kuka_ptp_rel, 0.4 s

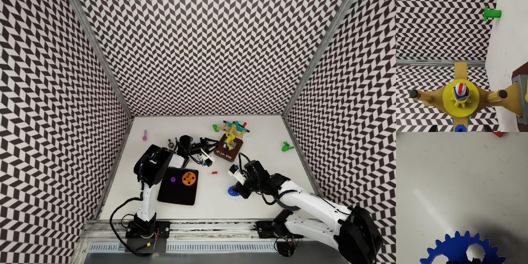R joints 36 61 31 -31 -19 -4, 169 -115 72, 18 52 -84, 72 -65 -24, 11. L joints -27 118 55 63 49 90, 382 -31 148, 24 -97 -1, -3 1 -100, 33. Camera -120 56 881, 63 1 -78, 0 -100 -2

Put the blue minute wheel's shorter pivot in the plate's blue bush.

R: PTP_REL {A1 -13.95, A2 -4.44, A3 0.85, A4 -12.80, A5 -3.64, A6 -15.11}
R: GRIP(0.0)
L: GRIP(33.5)
